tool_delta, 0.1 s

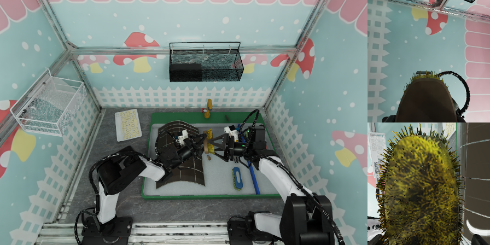R 137 649 404, -94 24 26, 25 97 -2, 79. L 106 655 445, 82 -22 53, -26 -97 0, 49. Camera 878, 1 77 64, 100 -2 0

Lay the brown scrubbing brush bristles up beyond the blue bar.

R507500510499503499501 L500500500500500500489
